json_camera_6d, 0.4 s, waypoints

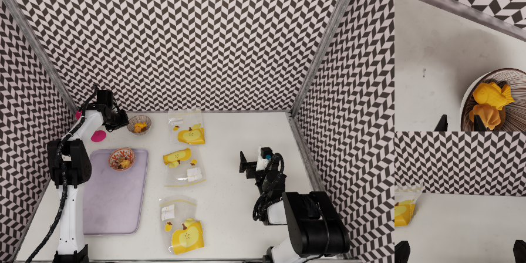R 221 84 859, -10 -72 69, 100 -8 6, 95. L -345 -39 1065, 16 13 98, 93 -36 -10, 25. Camera 868, -1 -64 -77
{"right": {"position": [0.221, 0.084, 0.859], "rotation": [-0.010, -0.688, -0.725, 0.995, -0.076, 0.059], "gripper": 0.095}, "left": {"position": [-0.345, -0.039, 1.065], "rotation": [-0.338, -0.923, 0.182, 0.928, -0.360, -0.101], "gripper": 0.025}}

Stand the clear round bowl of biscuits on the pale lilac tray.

{"right": {"position": [0.221, 0.084, 0.859], "rotation": [-0.009, -0.688, -0.725, 0.995, -0.076, 0.059], "gripper": 0.095}, "left": {"position": [-0.340, -0.029, 1.081], "rotation": [-0.332, -0.927, 0.175, 0.930, -0.353, -0.106], "gripper": 0.024}}
